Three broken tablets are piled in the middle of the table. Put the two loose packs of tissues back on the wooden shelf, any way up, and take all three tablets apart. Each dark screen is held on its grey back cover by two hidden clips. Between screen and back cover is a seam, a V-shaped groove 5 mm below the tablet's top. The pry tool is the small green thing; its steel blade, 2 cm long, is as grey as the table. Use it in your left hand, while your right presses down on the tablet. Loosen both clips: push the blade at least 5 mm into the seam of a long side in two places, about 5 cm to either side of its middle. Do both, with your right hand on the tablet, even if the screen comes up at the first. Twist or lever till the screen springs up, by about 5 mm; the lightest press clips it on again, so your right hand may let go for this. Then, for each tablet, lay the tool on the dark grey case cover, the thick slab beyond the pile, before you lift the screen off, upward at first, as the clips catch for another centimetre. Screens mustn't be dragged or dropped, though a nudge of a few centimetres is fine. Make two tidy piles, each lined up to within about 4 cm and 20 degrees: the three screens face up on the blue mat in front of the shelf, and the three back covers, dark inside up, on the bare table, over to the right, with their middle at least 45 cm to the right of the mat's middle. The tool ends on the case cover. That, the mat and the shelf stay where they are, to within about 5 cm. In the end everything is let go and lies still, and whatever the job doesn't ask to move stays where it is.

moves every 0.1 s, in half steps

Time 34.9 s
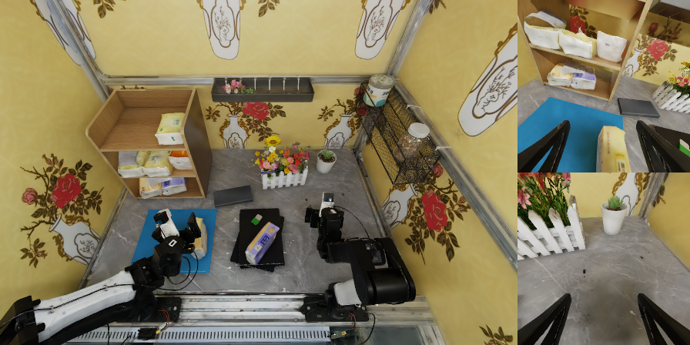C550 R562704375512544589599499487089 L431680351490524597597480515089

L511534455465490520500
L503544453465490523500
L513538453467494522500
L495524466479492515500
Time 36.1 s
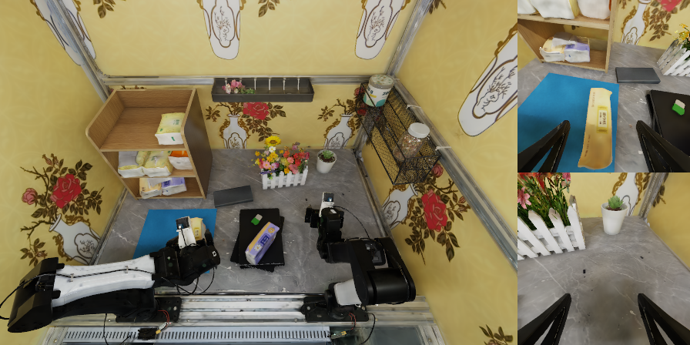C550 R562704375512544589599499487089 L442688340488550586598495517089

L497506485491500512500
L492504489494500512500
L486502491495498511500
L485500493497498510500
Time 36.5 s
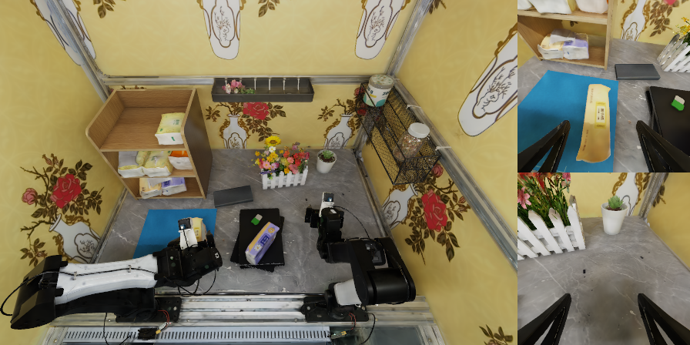C550 R562704375512544589599499487089 L443689339488552585599496516089

L486498495497498510500
L486498495497500510500
L489498495499500508500
L490500497499500508500
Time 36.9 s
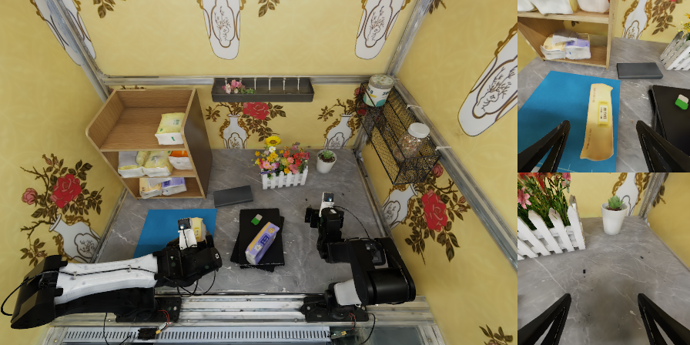C550 R562704375512544589599499487089 L442689339487552584599498517089

L494500499
hold
hold
hold
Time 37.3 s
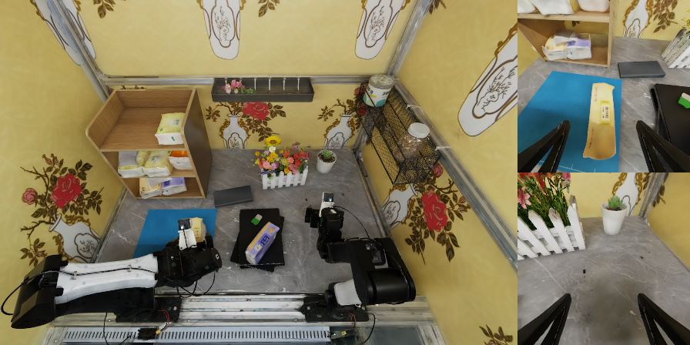C550 R562704375512544589599499487089 L441689339486553584599501517089

hold
L500518493
L499540486
L496556488
L491566494
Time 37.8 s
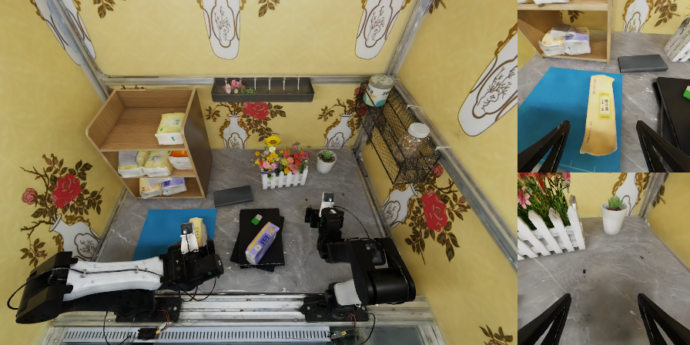C550 R562704375512544589599499487089 L442694337486553583599502515089

L494558502504498495500
L499548506505498494500
L503538508505498494500
L503524508505498494500
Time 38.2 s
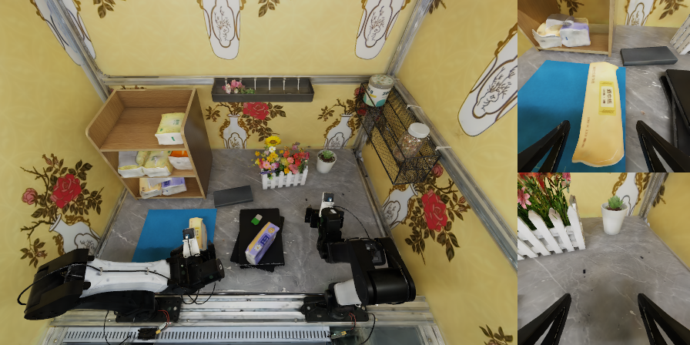C550 R562704375512544589599499487089 L441703337485554583599502516089

L499520506504500495500
L496520505
L494524505
L492524506
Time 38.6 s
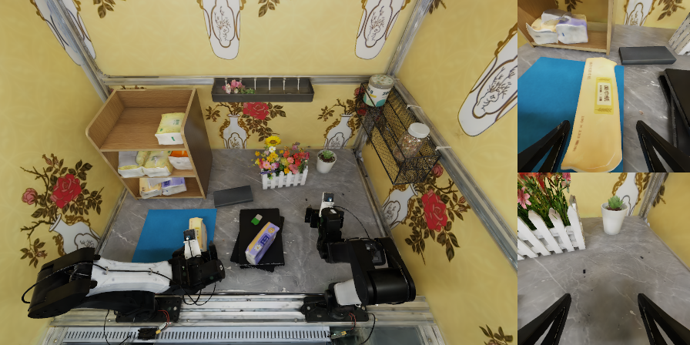C550 R562704375512544589599499487089 L442705337487553584599499516089

L491524504
L491524504
L491520504
L490514503501498502460
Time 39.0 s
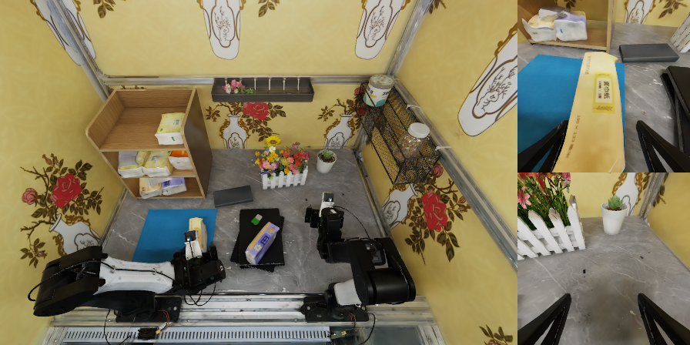C550 R562704375512544589599499487089 L442708337487553584599499516080

L490510503501498502460
L488508501502498503460
L490508500501500502478
L490508500501500502486
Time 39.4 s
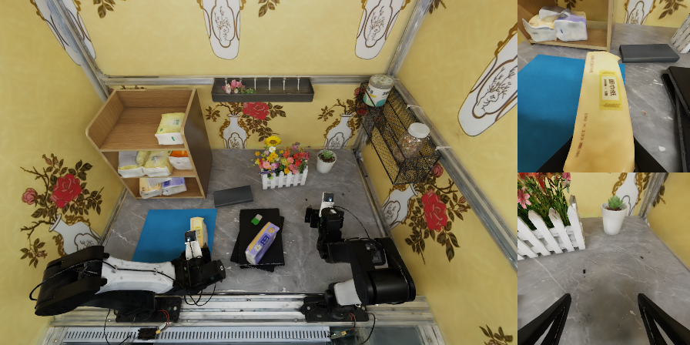C550 R562704375512544589599499487089 L442708338487552584599499516039

L490506500500500503491
L492506499500500503491
L492506499498500504491
L492506499
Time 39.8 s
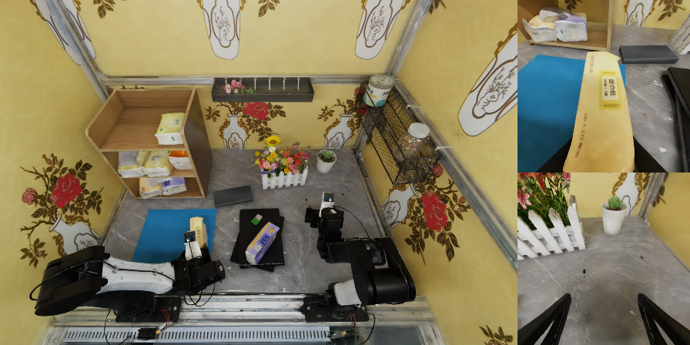C550 R562704375512544589599499487089 L442708338487551585599498516039

L492504499
L493504498
L493504498
L493504498
L493504498
L495504496
L496504498
L496504498
L496504498
L496504498
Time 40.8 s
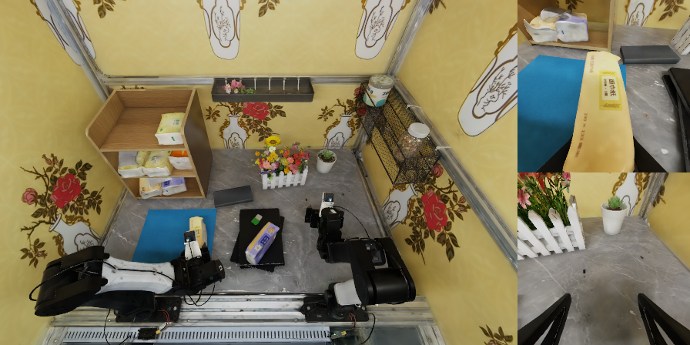C550 R562704375512544589599499487089 L441708338486551585599499516038

L498504497
L498504497
L498504497
L498504497
L499504498
L499504498
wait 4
L499462498
L499422498
L496386501
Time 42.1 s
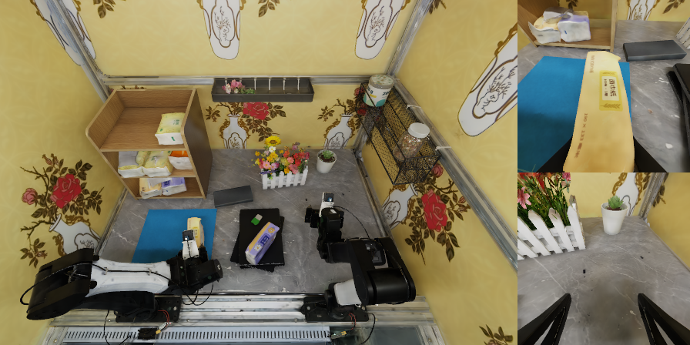C550 R562704375512544589599499487089 L439705336485555582599504516038

L501358512508498494490
L491346519514500492490
L477342522515502494490
L456342528518504494490
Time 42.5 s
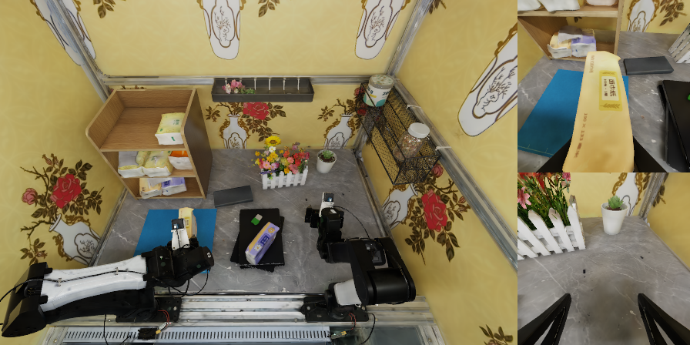C550 R562704375512544589599499487089 L435686337485557581599503516038

L445340533521508495490
L437342536522510496490
L436342537522512496490
L438338541525516497490
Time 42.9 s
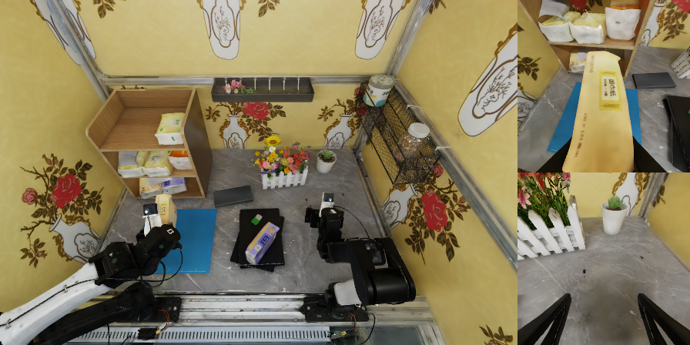C550 R562704375512544589599499487089 L419669340484556581598503517038

L442332543526520495490
L476364538528522494490
L482352540534526492490
L479340545537530493490
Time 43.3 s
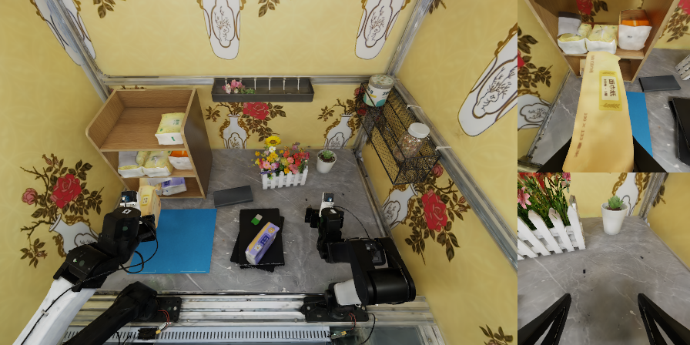C550 R562704375512544589599499487089 L408659342485559579599505515038

L478346544540520490490
L475330548546526496490
L478330551544532500490
L474344546544522502490
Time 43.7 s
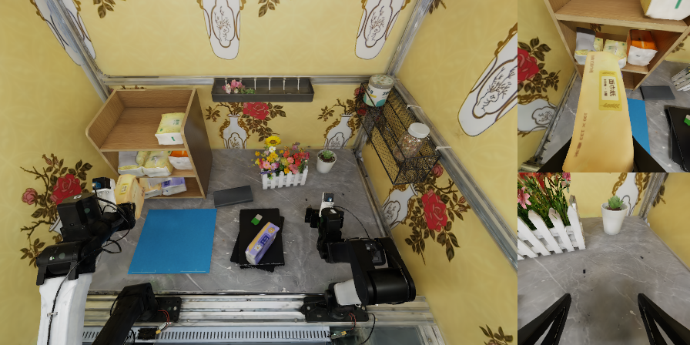C550 R562704375512544589599499487089 L397646345487559580598497517038

L473330547546528509490
L470324544545532511490
L464338539545520514490
L461336546544524520490
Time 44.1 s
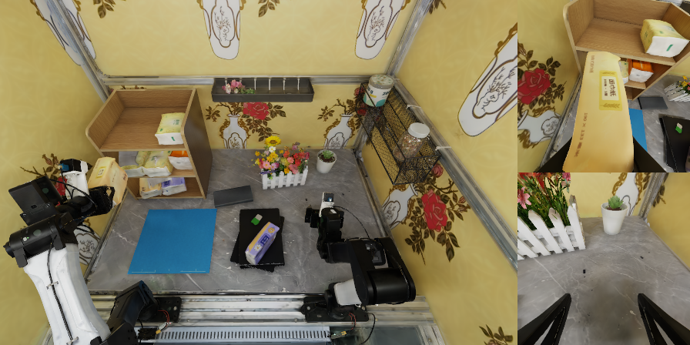C550 R562704375512544589599499487089 L389634349495555583599491512038

L461340548540528520490
L460346537542518524490
L469364552540518528490
L482396563532518524490
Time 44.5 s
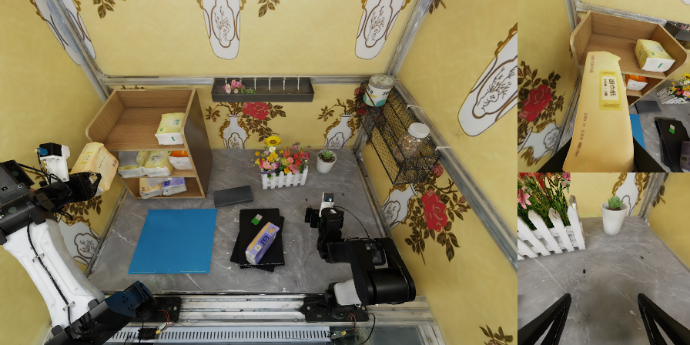C550 R562704375512544589599499487089 L382624354500552586599488507038

L476384569535512527490
L477392584534508530490
L484404593533506528490
L483408585533502528490
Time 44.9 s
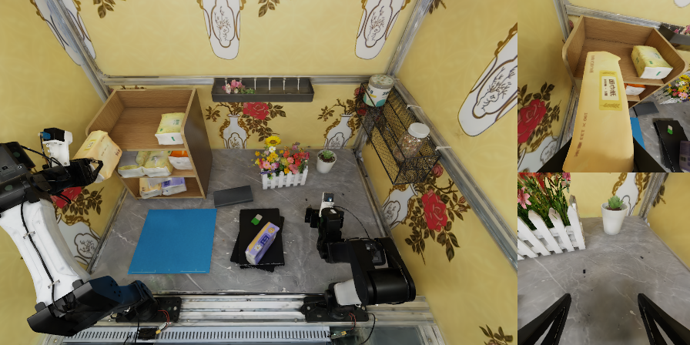C550 R562704375512544589599499487089 L381622365508552585599487499038

L475410591536496528490
L474412596536494528490
L477408591537494527490
L475406598539492526490
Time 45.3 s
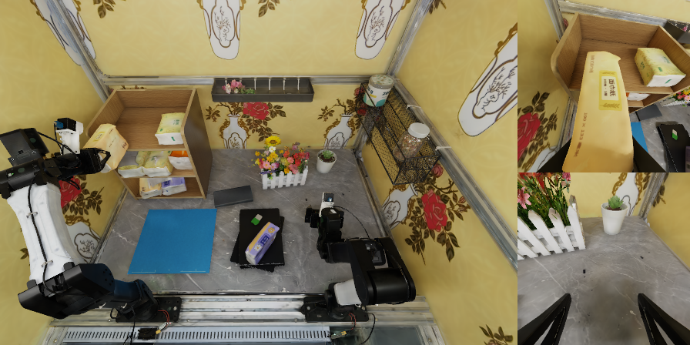C550 R562704375512544589599499487089 L380624375509554583599488497038

L473404602539490526490
L476400592542492526490
L476400599541492525490
L476402602542492524490
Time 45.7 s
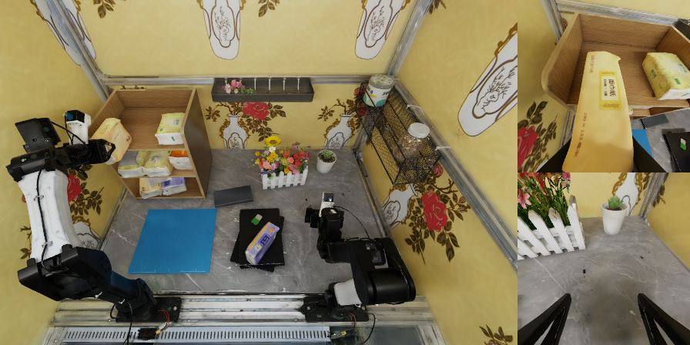C550 R562704375512544589599499487089 L378626387507556583599490498038

L479396597542494524490
L480404601541494522490
L480404604540492520490
L483406595540494520490
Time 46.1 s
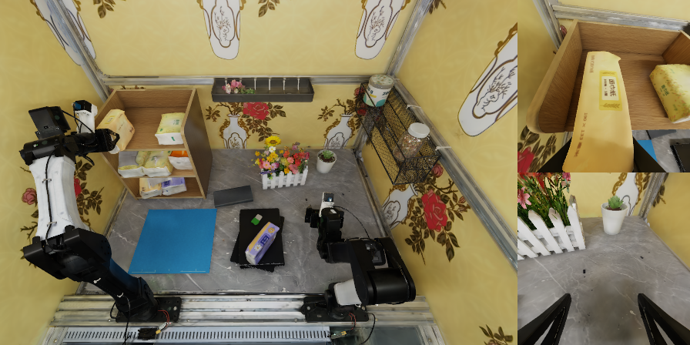C550 R562704375512544589599499487089 L377627398506555583600491498038

L485426588531494519490
L486438575526494518490
L489442563523494518490
L491456546518494514490
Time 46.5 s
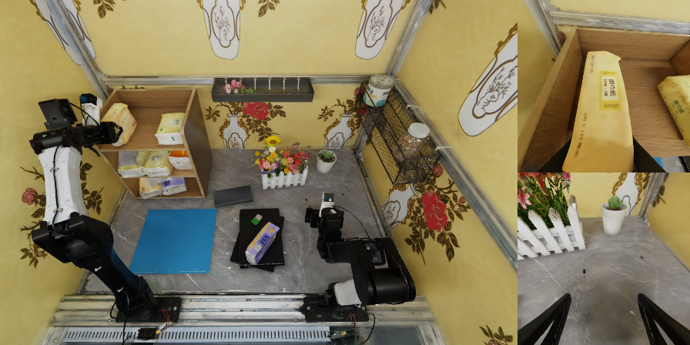C550 R562704375512544589599499487089 L376627408505555584600494498038

L492468533512494513490
L494478529509494513490
L494486529508494511490
L496488528508496511490
